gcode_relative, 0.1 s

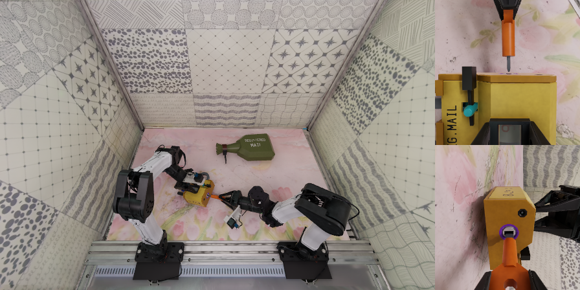R 200 34 87, 32 90 -29, 10 27 96, 33. L 247 166 97, -22 -60 -77, -94 35 0, 34. Camera -128 62 882, 63 0 -77, 0 -100 0

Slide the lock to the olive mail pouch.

T1 G91 G1 X0.5 Y1.0 Z-0.3 A0.0 B0.0 C0.0 S0.0
T2 G91 G1 X0.0 Y0.0 Z0.0 A0.0 B0.0 C0.0 S0.0
